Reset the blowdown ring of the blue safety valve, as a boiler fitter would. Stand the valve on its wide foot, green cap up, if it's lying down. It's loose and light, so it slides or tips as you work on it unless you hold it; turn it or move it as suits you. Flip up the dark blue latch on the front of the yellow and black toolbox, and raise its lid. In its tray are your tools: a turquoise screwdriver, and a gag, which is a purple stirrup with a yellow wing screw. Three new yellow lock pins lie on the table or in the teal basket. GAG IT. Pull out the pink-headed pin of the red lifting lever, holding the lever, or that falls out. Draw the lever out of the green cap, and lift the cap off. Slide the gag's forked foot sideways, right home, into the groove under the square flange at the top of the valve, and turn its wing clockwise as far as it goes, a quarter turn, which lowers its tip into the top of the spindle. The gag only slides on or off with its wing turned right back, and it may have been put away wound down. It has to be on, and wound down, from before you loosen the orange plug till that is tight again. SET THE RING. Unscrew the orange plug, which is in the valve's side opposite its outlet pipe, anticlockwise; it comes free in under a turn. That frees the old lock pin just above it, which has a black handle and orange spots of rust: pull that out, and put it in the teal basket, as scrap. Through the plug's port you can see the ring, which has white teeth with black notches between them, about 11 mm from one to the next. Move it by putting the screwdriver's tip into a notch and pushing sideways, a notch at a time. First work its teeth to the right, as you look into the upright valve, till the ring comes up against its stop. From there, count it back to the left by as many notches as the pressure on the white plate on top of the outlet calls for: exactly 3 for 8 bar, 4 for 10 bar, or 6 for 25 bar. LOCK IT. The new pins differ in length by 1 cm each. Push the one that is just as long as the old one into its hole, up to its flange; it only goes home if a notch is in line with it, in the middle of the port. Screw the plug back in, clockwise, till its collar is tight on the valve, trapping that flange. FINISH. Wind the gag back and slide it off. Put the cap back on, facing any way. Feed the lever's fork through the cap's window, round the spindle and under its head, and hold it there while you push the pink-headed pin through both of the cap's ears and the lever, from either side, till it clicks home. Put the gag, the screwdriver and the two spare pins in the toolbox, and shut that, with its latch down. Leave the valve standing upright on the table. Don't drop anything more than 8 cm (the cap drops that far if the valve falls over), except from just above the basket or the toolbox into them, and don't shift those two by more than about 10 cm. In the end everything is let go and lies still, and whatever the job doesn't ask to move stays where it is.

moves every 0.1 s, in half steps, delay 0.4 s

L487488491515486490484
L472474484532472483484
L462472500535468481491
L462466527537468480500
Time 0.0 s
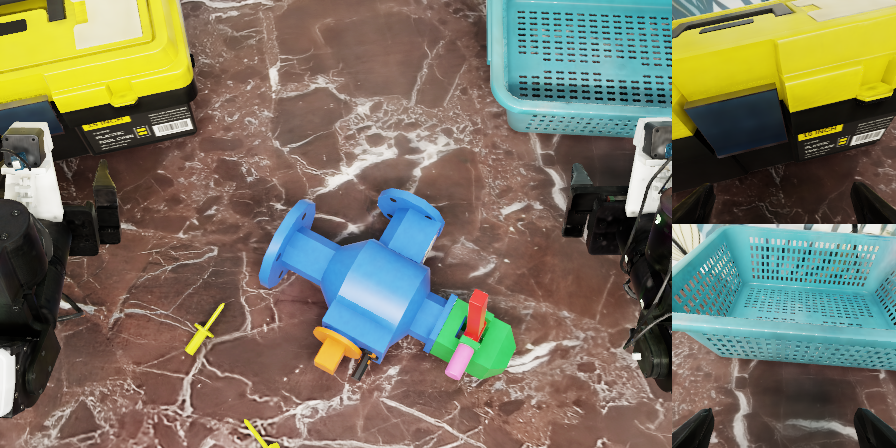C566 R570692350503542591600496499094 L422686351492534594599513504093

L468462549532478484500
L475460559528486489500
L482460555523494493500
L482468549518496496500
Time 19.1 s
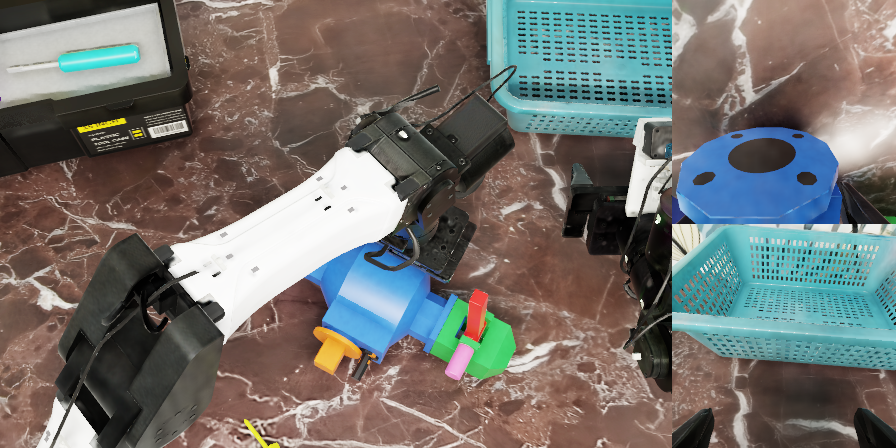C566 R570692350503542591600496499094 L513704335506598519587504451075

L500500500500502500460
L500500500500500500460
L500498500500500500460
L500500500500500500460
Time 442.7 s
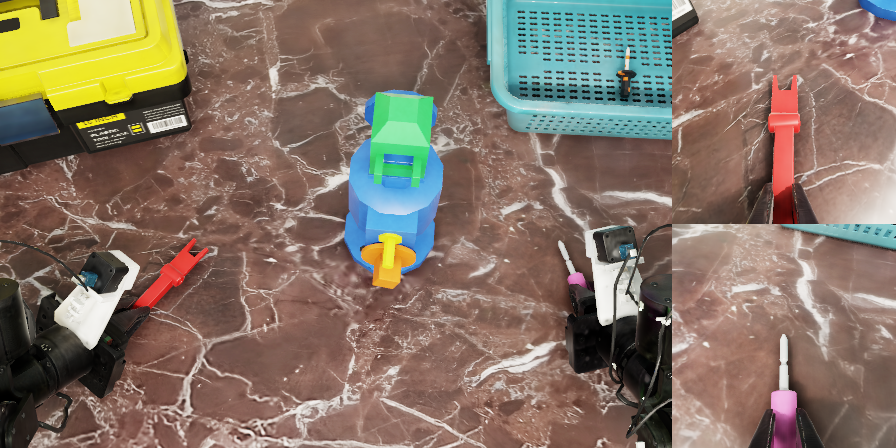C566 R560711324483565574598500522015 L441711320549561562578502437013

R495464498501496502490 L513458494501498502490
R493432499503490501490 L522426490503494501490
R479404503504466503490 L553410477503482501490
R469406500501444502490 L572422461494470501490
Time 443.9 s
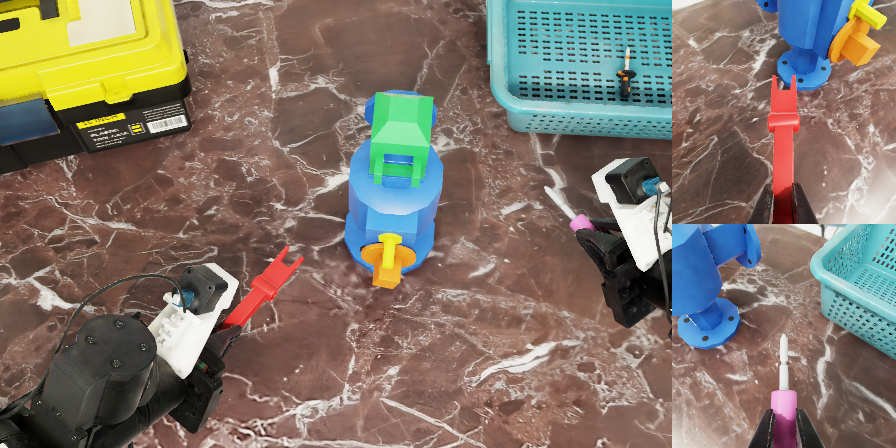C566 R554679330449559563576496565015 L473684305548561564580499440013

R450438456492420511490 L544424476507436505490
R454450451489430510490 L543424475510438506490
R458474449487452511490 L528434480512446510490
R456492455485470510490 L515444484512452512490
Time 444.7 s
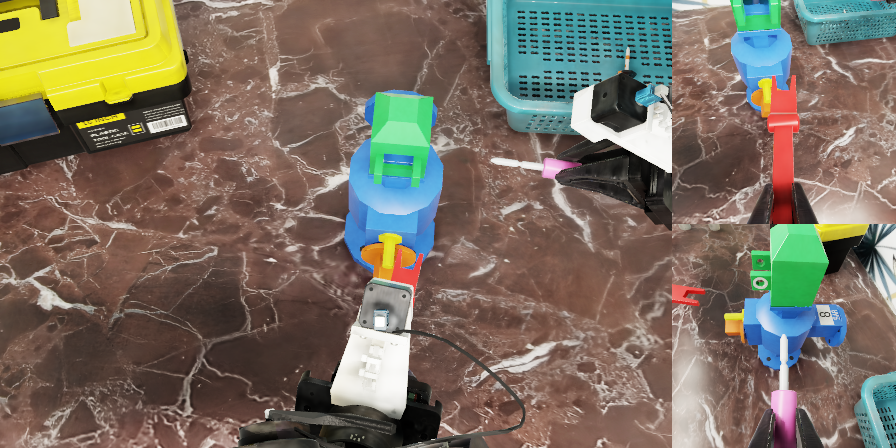C566 R543657331421558519518491598015 L505662292520565573597497477013

R490500494492504506490 L480488561513492509490
R494502492492502506490 L489490537512496507490
R496502491494502505490 L493492517511500508490
R497502488494502505490 L494492510510500506490
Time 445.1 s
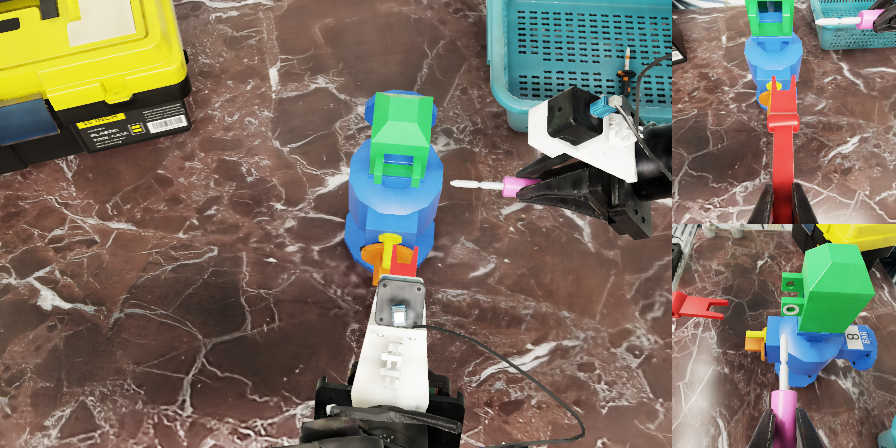C566 R534658328419558512511495599015 L505660294511565575599499487013

R497500488494500505490 L494492510510498506490
R497496493 L492492511510498506490
R496496495 L492494511509498505490
R496498497 L493494508509498505490
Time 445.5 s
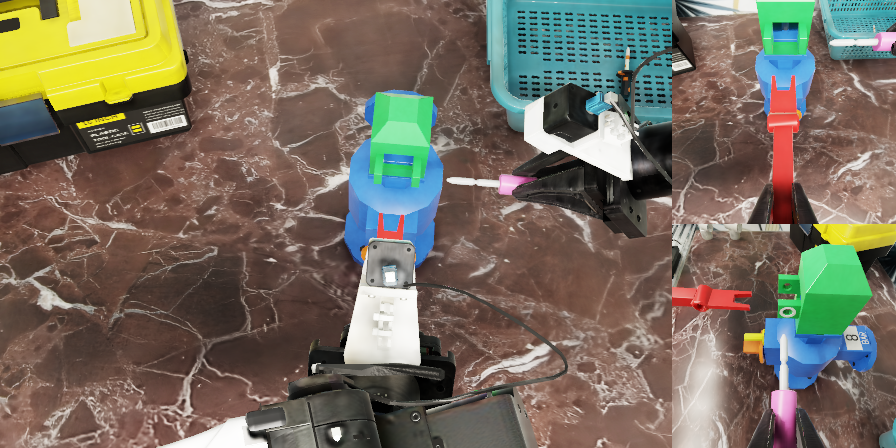C566 R534658328419557512512496599015 L504659300508565576599500489013

L494496505506498504490
L495500503
L496502502
L497504499
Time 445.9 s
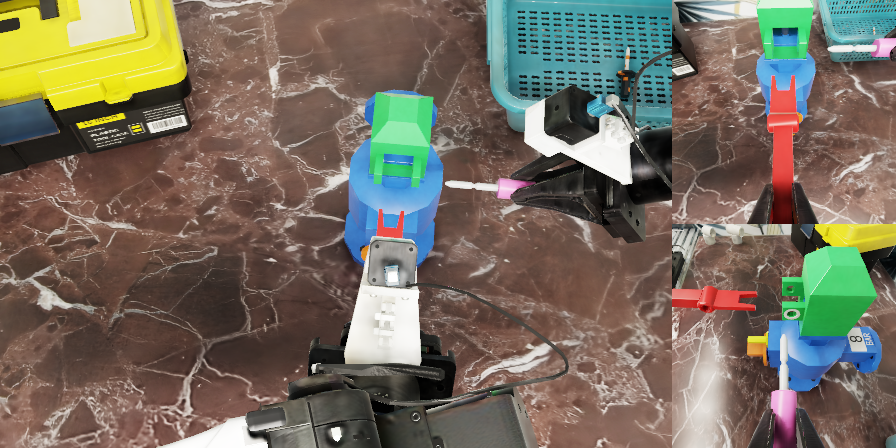C566 R533658328418556512512497599015 L504659300507563577599502489013

L499506498
L499506498
L499506498
L499506498
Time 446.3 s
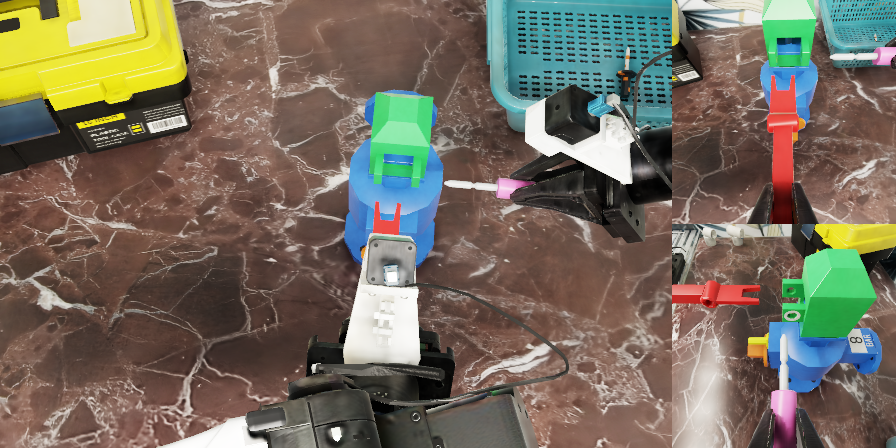C566 R533658328418555511512498599015 L503658301506561579599503490013

L499504498
hold
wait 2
R501500506 L503502505
R501500511498500501490 L506504513499500498490
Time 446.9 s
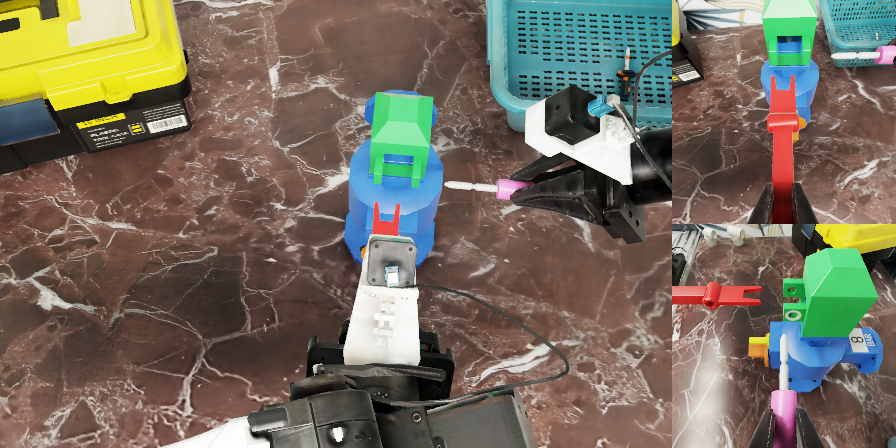C566 R533658327418556511512498599015 L503658301506561579599504490013

R501500515496498502490 L509504518
R500500518495498503490 L512502521500502496490
R499502516 L514502524499502494490
R500504509 L516502523498504492490
R501502506 L515500517498504492490
R499500507 L515500508497504495490
R500500509 L512498503497504495490
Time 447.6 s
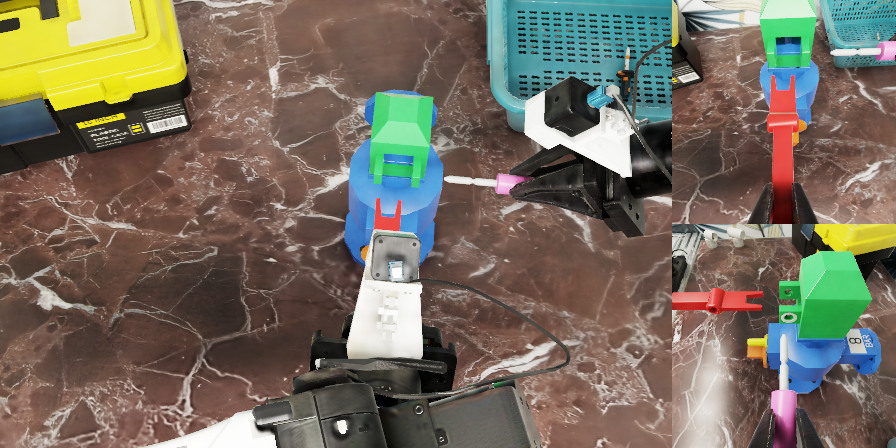C566 R533657329417555510512500599015 L503659303506561579599504490013

R502502508 L510498502497502495490
R500502504 L510498502497502493490
L510498502497502493490
L508496503497502495490
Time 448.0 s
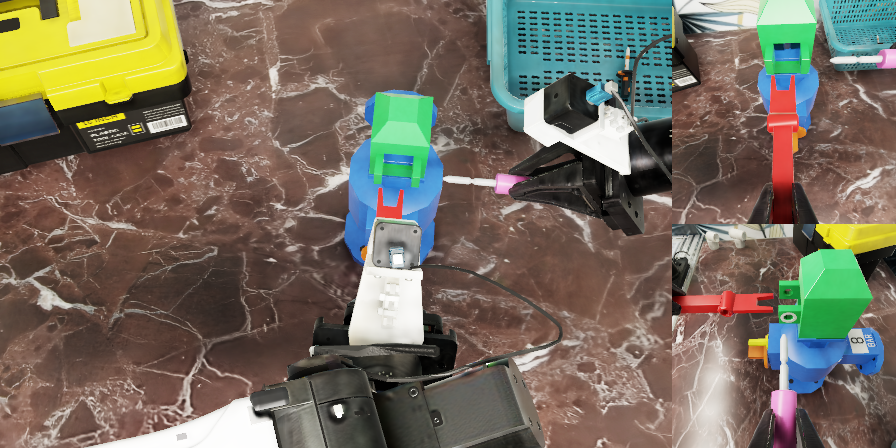C566 R533658329417555509512501599015 L504660305506560579599504489013

L505496502
L503496501
L503496501
L501496502
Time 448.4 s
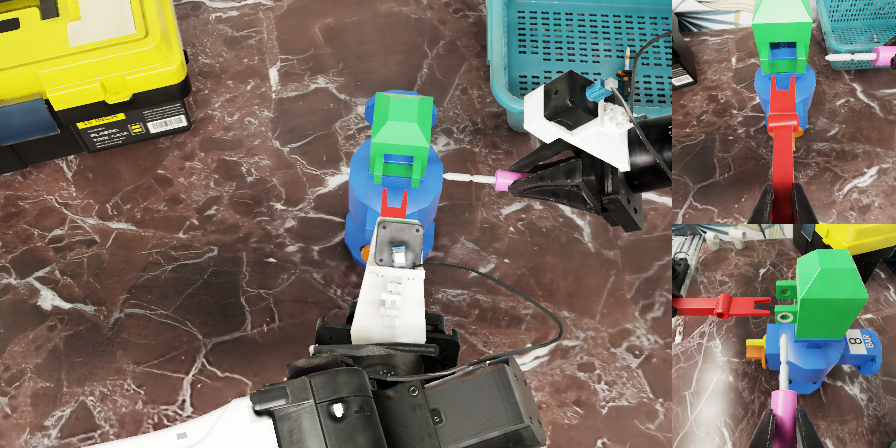C566 R533658330417555509511501599015 L505660305508561579599503488013

L500494500
L500496500
L500496500
L500496500
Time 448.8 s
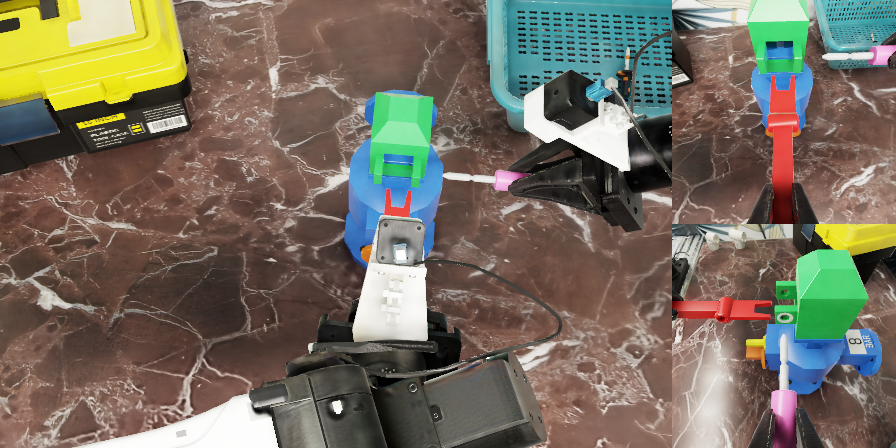C566 R533658330417555509511501599015 L505660305509562578599502488013

L500496500
L500496500
L500496500
L500496500
L500496500
L500496500
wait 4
L497498504
L496498506502498499490
L497496508
L497496512
L499496516
L500496518
L502496519
L506496517
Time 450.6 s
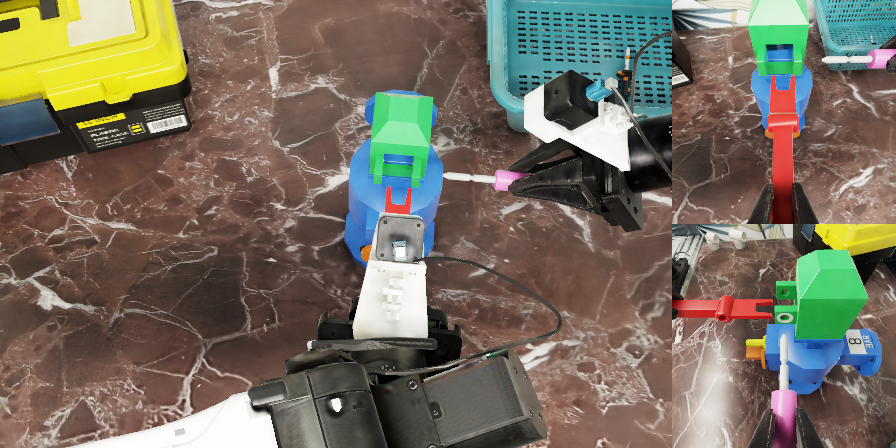C566 R533658330417555509511501599015 L505660306509562578599501488013

L506498513
L506498508
L506502504
L506502504
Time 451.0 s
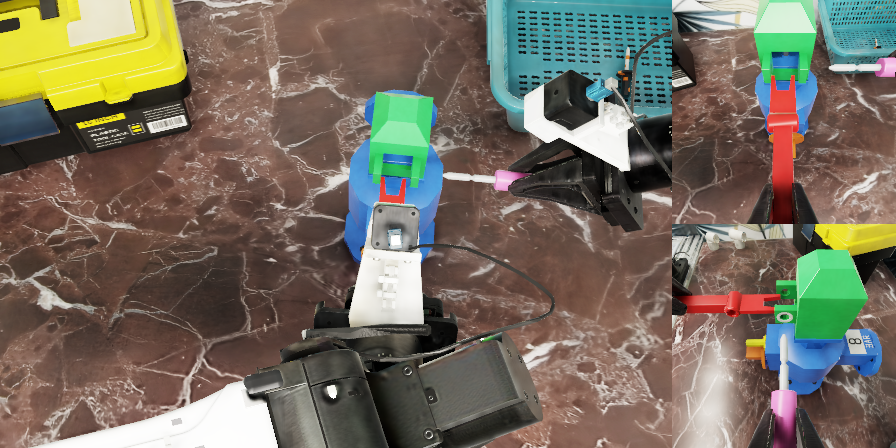C566 R533658330417555509511501599015 L505659308508561579599502489013

L506502504
L506502504
L505502502
L504502500
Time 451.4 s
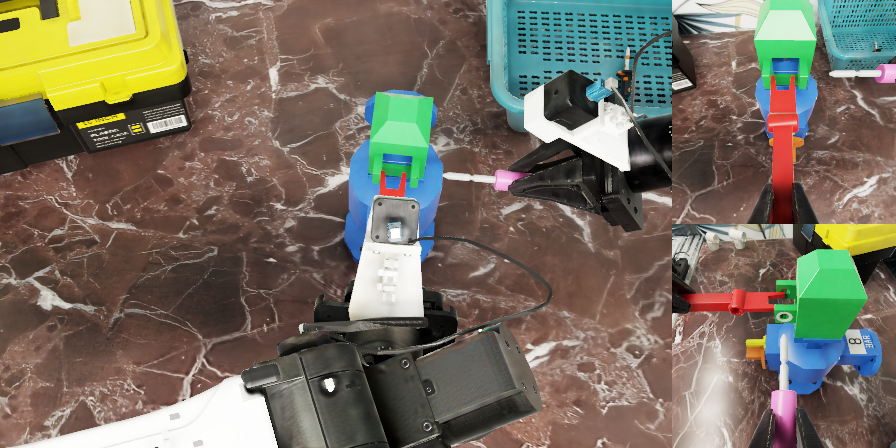C566 R533658330417555509511501599015 L505659309508561579599501489013

L504502500
L503504501
hold
hold
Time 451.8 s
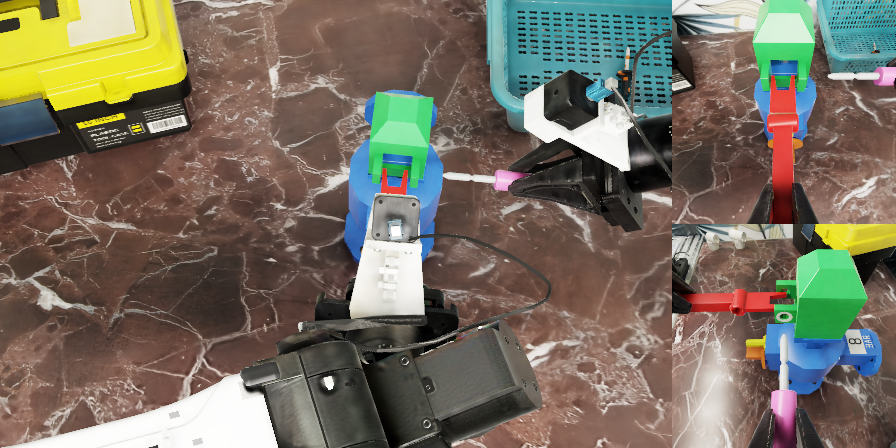C566 R533658330417555509511501599015 L505659309508561579599501489013

hold
hold
hold
hold
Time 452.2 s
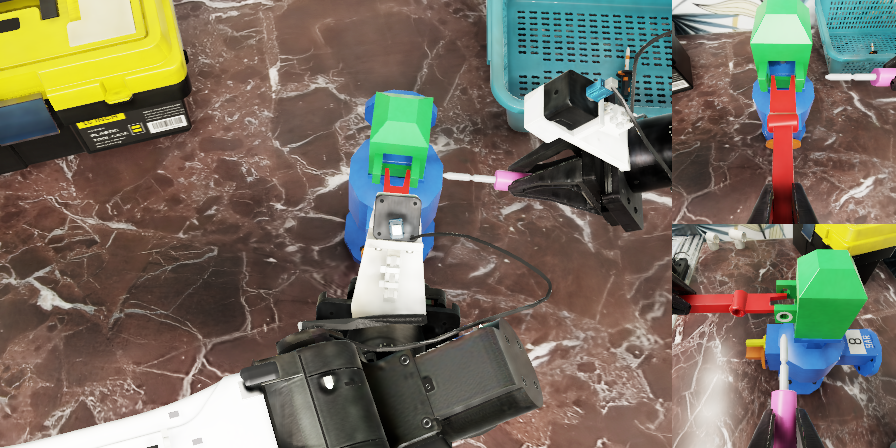C566 R533658330417555509511501599015 L505659309509561579599500489013

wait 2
R497502499501502502490 L497502504
R496504500502504504490 L495502509498502501490
R496506497500504504490 L495504513
R499504494 L495504518497504499490
R498498492 L498504519
R498494492 L501504520
R497496490 L501502520
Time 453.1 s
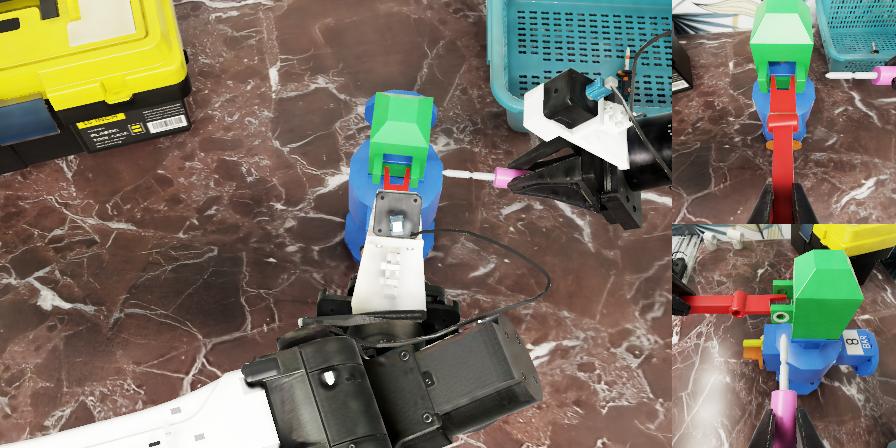C566 R533658330417555510512500599015 L505659310509561579599500489013

R497496490 L503502521
R490496494 L504502522503502501490
R484498499 L505502524
R481500502 L505500524509502500490
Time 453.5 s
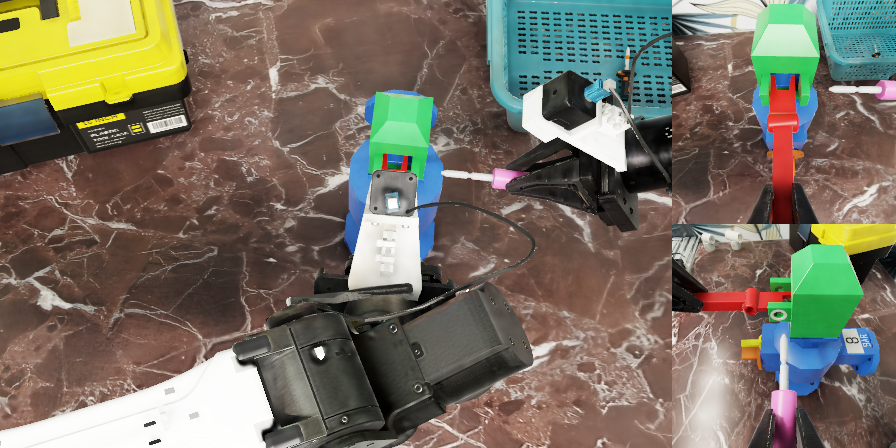C566 R532659330416554510513501599015 L505659314509562578599500488013

R477502502 L504496527511502499490
R484502503 L504498518510500497490
R491502504 L500500509507500501490
R497502504
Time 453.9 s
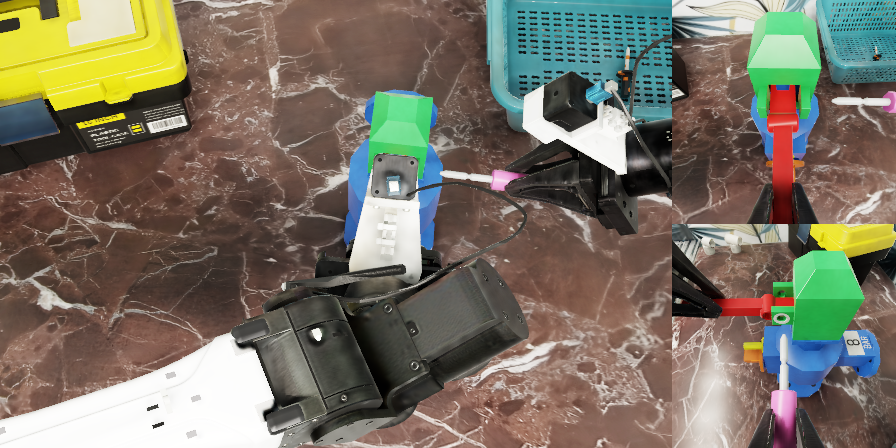C566 R532658330416553511514501599015 L505659318510561578599500487013

L496502502
L496502502
L496502502
L496502500
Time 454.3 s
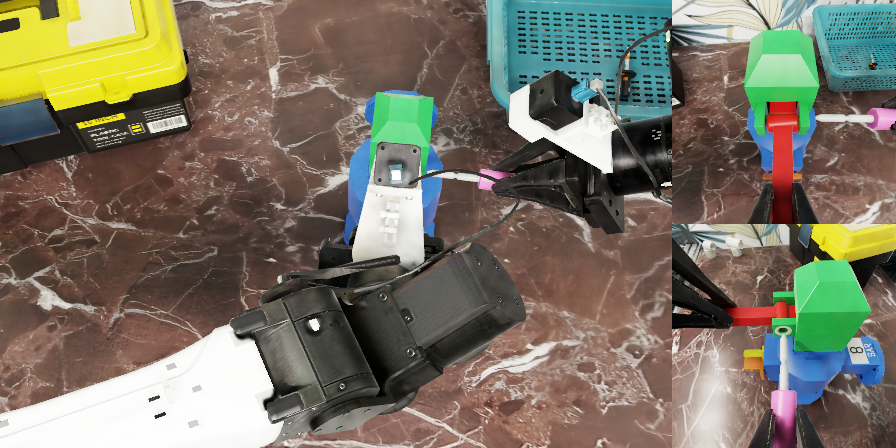C566 R529658330416552511514502599015 L506659320511559580599499486013

L496502500
hold
hold
hold
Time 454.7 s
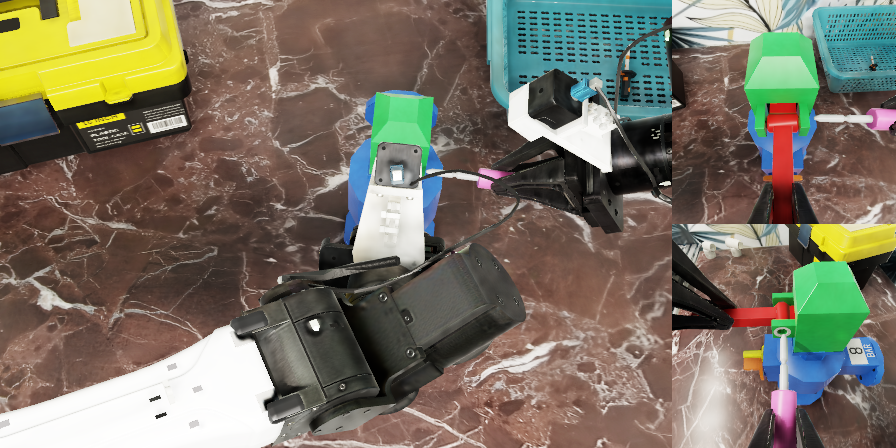C566 R529658330415552511514502599015 L506659321511558580599500487013

hold
hold
hold
hold
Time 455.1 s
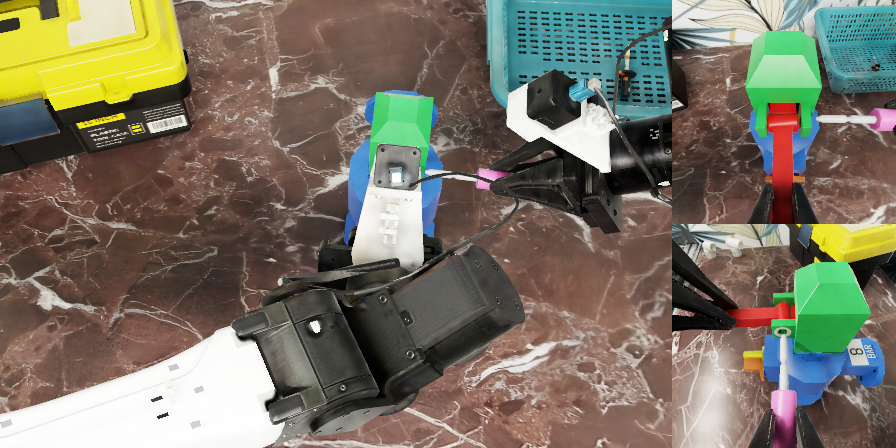C566 R529658330416552511513502599015 L506659321510558581599500487013

hold
hold
R497502499 L499498498
R495504498502500499490 L499496498
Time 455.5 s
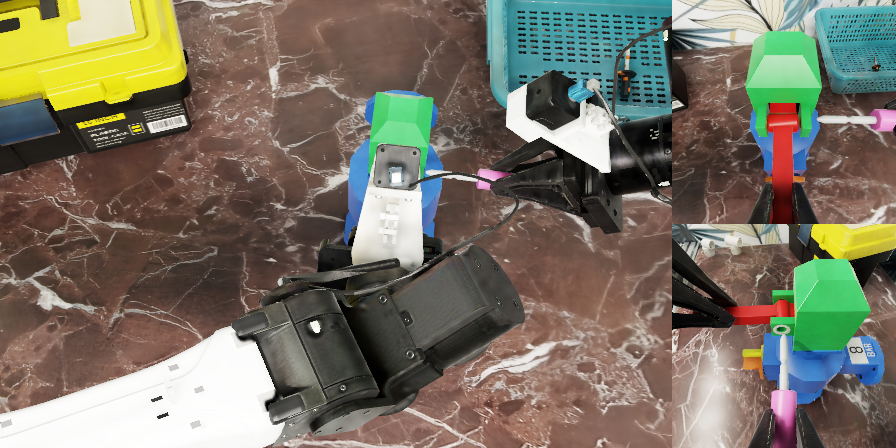C566 R529658330416553511514501599015 L506659321510558581599501487013

R491504500 L499496498
R490502503 L497494499
R489500505 L497496499
R487500506 L497494499
R491500504 L497494499
R495500504 L497496499
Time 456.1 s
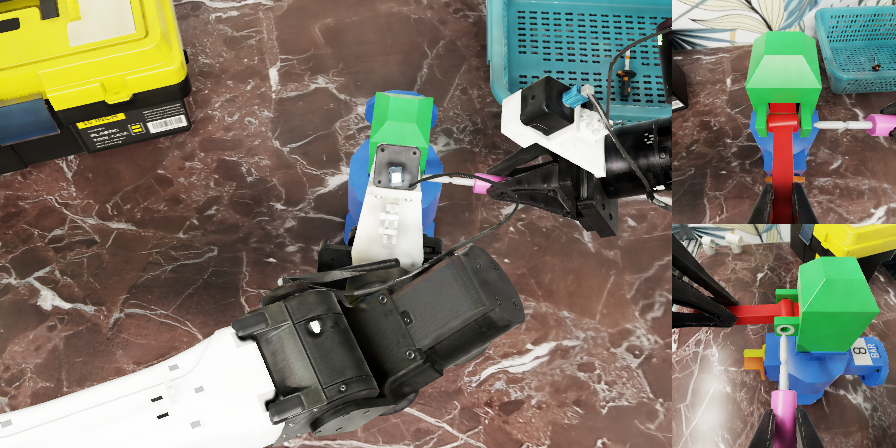C566 R528659330416554511513501599015 L506659321510558581599501487013

L499496498
L499496498
L497496499
L498496501
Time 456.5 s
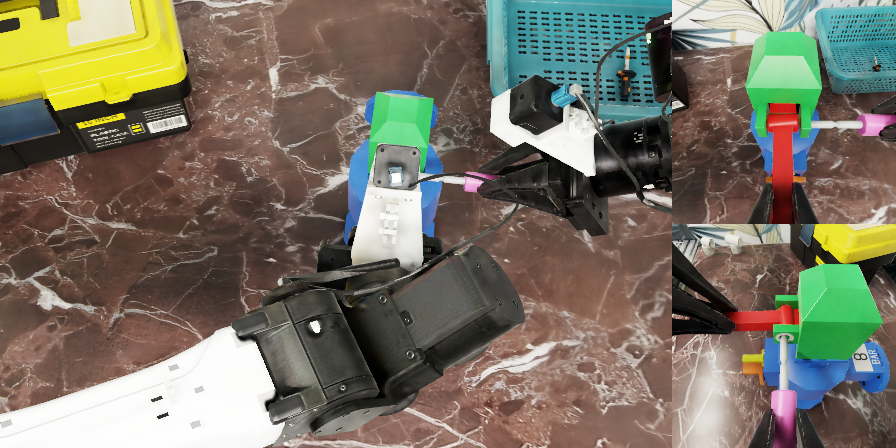C566 R526659330416553511513500599015 L506659321510558581599501487013

L498496501
L499496498
L499496498
L500496500
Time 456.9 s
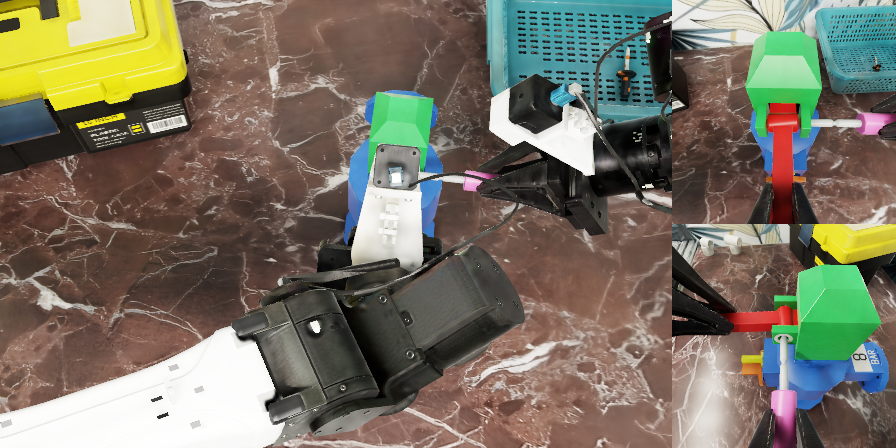C566 R526659330416553511513500599015 L506659321510558581599501487013

L500496500
L500496500
hold
hold
hold
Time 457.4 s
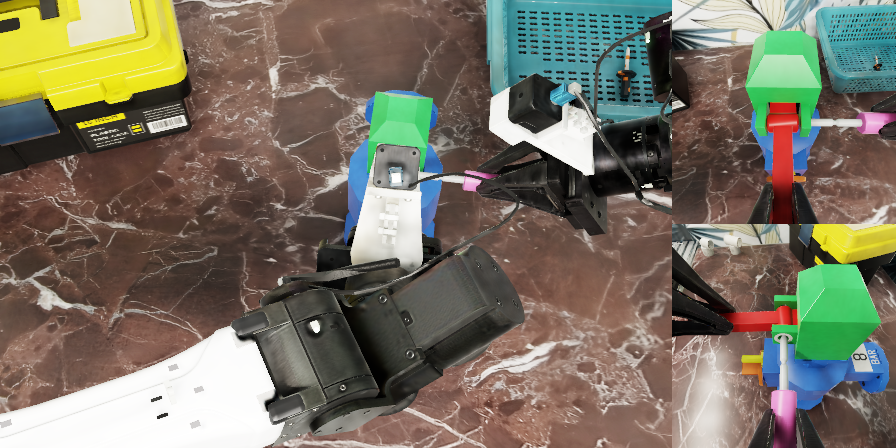C566 R526659330416553511513501599015 L506659321510558581599501487013

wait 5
L502496499500500496490
L502494499
L502494499
L502494499
hold
hold
hold
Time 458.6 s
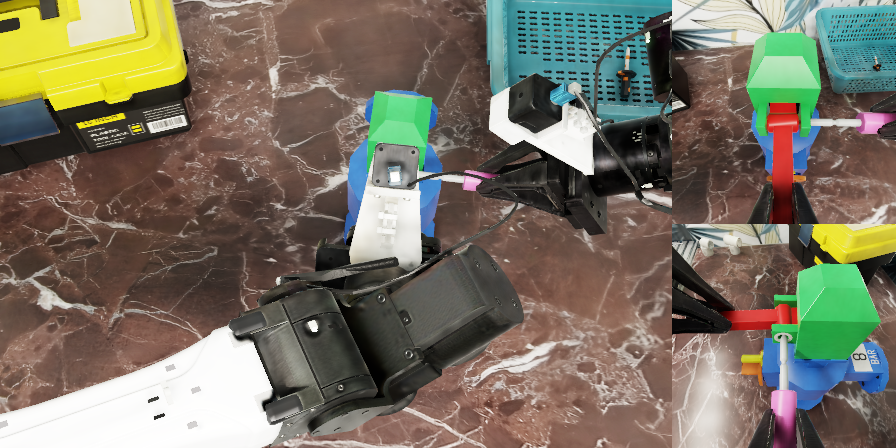C566 R526659330416553511513500599015 L505659321510558581599501487013

hold
hold
R500500500500500500508
hold
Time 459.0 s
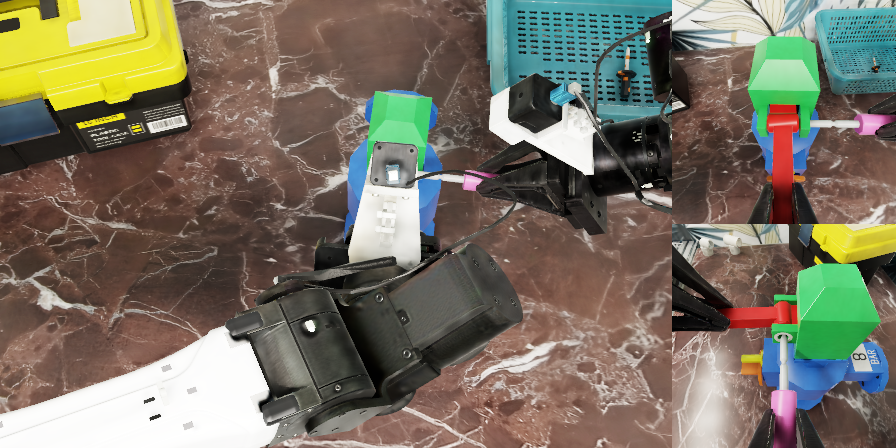C566 R526659330416553511513500599015 L505658321510558581599500487013

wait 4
R494500501
R486498503 L502502499501502497490
R479498503501498502500 L504502498
R475498503 L505502497
R472498502 L506504499498504496490
R470498503 L509506500498504496490
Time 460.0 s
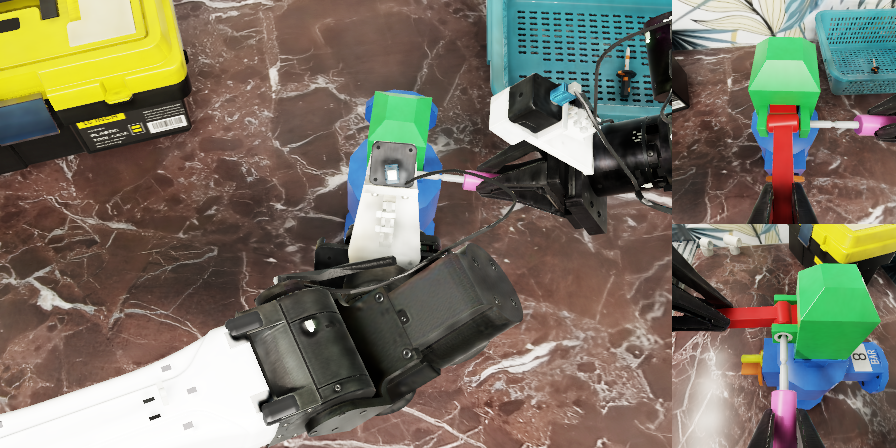C566 R526659330416553511514501599015 L505658321510558581599500487013

R470498503 L511506499499506494490
R470498503501498502500 L510506497499506494490
R471498505 L507504497500504496490
R470496506 L511502495500504496490
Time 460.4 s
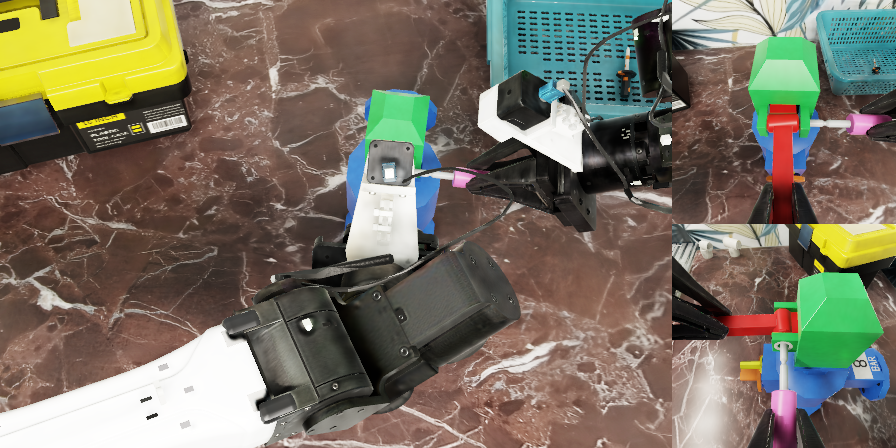C566 R523658331416553511513500599016 L505658321510558581599499488013

R470496506 L509500496500508496490
R470494506503498505500 L507498497500512496490
R476496505503498505500 L507500497500512496490
R481496507503498505500 L509498500500514496490
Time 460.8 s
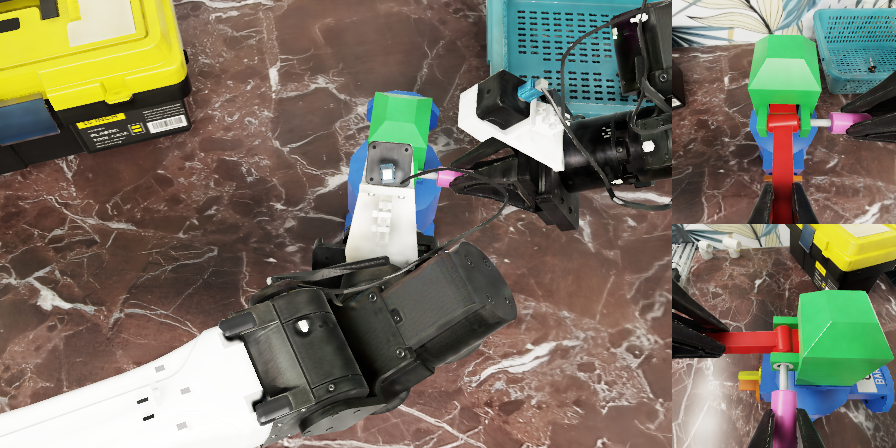C566 R520658331416554511513500599016 L506658320512558580599498487013

R487496504 L512498501500518496490
R488496503 L513500500502522495490
R488496503502496504500 L513502498502524495490
R488496503504496503500 L514502497502520495490
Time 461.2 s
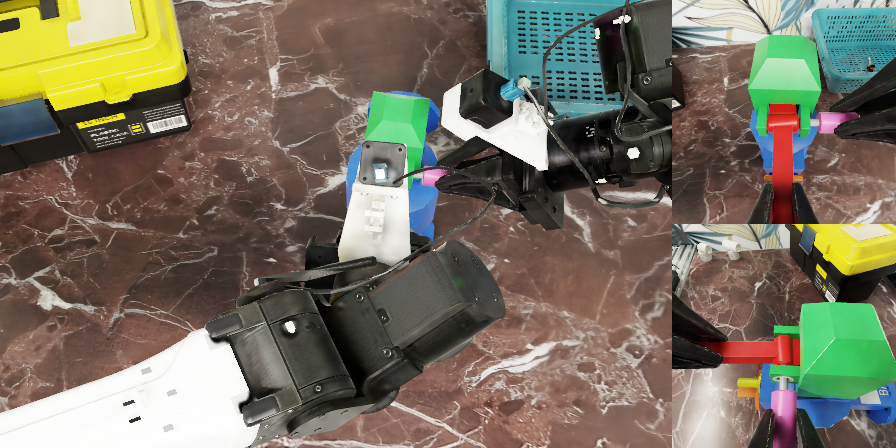C566 R517658331416553511513500599016 L504658320514558580599498485013

R490498503504496503500 L517502494500516496490
R493500503 L519502493499504498490
R496502502500498500500 L521502492500492500490
R497504504 L520502495501486502490
